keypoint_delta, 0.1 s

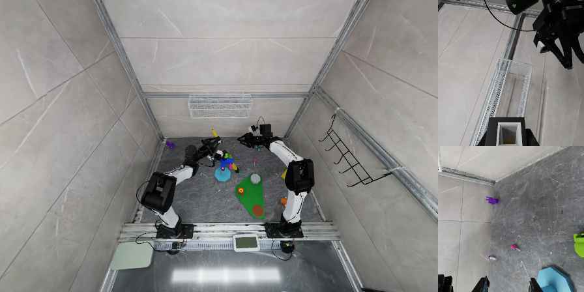R 151 679 624, -81 44 38, 50 86 9, 37. L -7 593 547, 77 -19 61, 23 97 1, 26. Camera 910, 0 76 65, 100 0 0

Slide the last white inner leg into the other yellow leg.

R521515504516520518523503526 L500500499494472499506523499
